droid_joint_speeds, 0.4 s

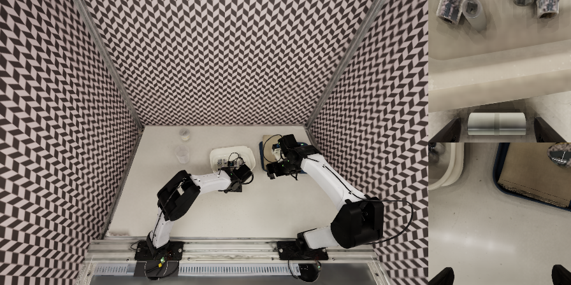R joints 13 84 70 -61 0 0, 302 -238 138, 24 5 -97, 22 -98 0, 89. L joints -54 117 79 -38 -19 -49, 295 -8 15, 40 0 -92, -4 -100 -2, 67. Camera -111 55 882, 63 1 -78, 0 -100 -2

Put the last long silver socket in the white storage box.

[0.00, 0.00, 0.00, 0.00, 0.00, 0.00, 0.00, 0.00, 0.00, 0.00, 0.01, 0.00, 0.00, 0.47]
